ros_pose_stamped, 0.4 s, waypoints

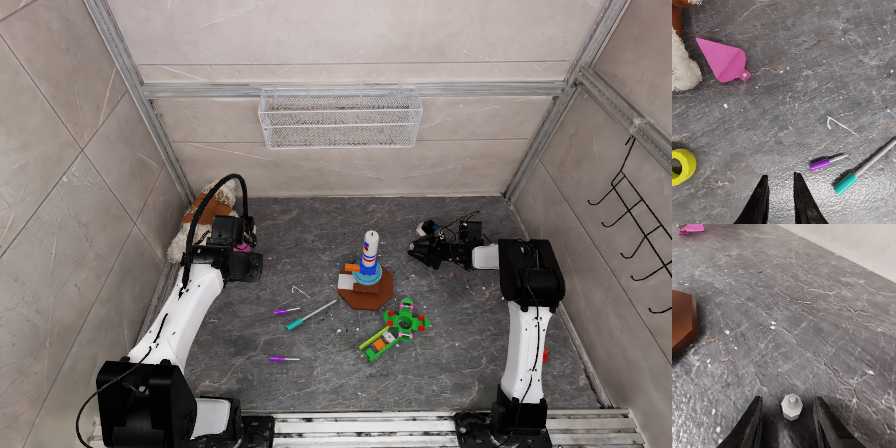R 508 -192 17, 45 78 -44, 87 -50 0, 38. L 338 281 176, 49 -4 -87, -11 -99 -2, 17. Camera -122 67 897, 64 -1 -77, -1 -100 0
right_pose: {position: {x: 0.5077, y: -0.1917, z: 0.0174}, orientation: {x: -0.735, y: -0.422, z: -0.459, w: 0.267}}
right_gripper: {position: 0.0376}
left_pose: {position: {x: 0.3384, y: 0.2808, z: 0.1764}, orientation: {x: 0.965, y: -0.055, z: 0.257, w: 0.006}}
left_gripper: {position: 0.0175}

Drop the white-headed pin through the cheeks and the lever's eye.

right_pose: {position: {x: 0.5092, y: -0.1933, z: 0.0176}, orientation: {x: -0.736, y: -0.424, z: -0.457, w: 0.263}}
right_gripper: {position: 0.0361}
left_pose: {position: {x: 0.3384, y: 0.2806, z: 0.1766}, orientation: {x: 0.965, y: -0.057, z: 0.257, w: 0.004}}
left_gripper: {position: 0.0184}
